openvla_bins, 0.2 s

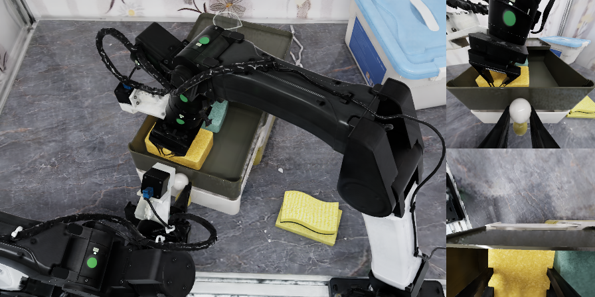R -92 -16 717, -31 44 85, 34 -78 52, 58. L -75 66 663, 33 -67 66, 94 29 -17, 29. Camera 773, -1 -52 -85

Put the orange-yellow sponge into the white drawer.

131 115 101 129 121 133 141 128 128 128 128 128 128 66
